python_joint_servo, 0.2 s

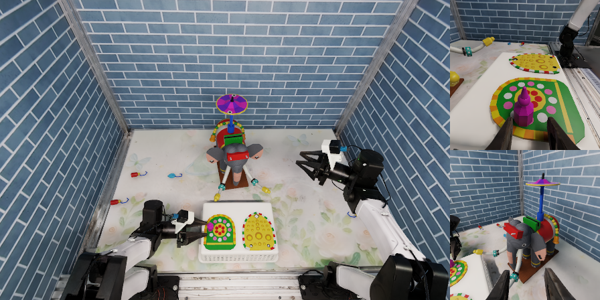R joints -10 68 46 13 -70 -9, 325 -205 301, 50 86 -6, 86 -51 0, 37. L joints -6 67 7 21 76 35, 163 126 105, 8 -98 -15, -100 -9 4, 38. Camera -123 63 882, 64 -2 -77, -1 -100 1
right.servo_j([-0.173, 1.190, 0.796, 0.223, -1.226, -0.149])
right.gripper.move(0.037)
left.servo_j([-0.100, 1.170, 0.126, 0.374, 1.333, 0.614])
left.gripper.move(0.038)

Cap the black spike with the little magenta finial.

right.servo_j([-0.173, 1.190, 0.796, 0.222, -1.223, -0.149])
left.servo_j([-0.181, 1.263, 0.083, 0.720, 1.240, 0.411])
